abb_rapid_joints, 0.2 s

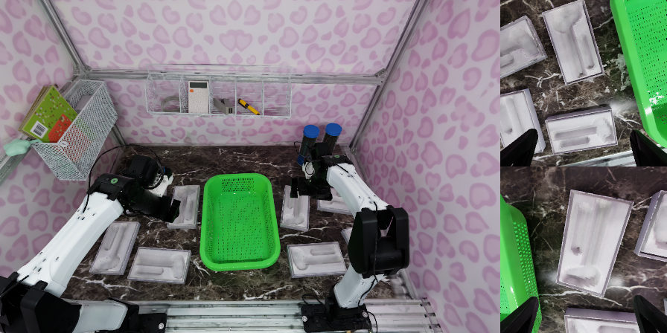R joints 3 97 79 -58 -8 6, 360 -258 139, 21 14 -97, -2 -99 -15, 90. L joints -18 79 76 -68 0 0, 284 214 206, 31 -10 -95, -30 -95 0, 90. Camera -109 -32 876, 64 -4 -77, -5 -100 1
T_ROB_R: MoveAbsJ [2.6,97.3,78.8,-58.0,-8.4,6.2], vmax, fine, tool0;
T_ROB_R: g_MoveTo 90.1;
T_ROB_L: MoveAbsJ [-17.5,79.0,75.9,-67.6,-0.2,0.2], vmax, fine, tool0;
T_ROB_L: g_MoveTo 90.2;

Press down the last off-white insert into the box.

Stop;
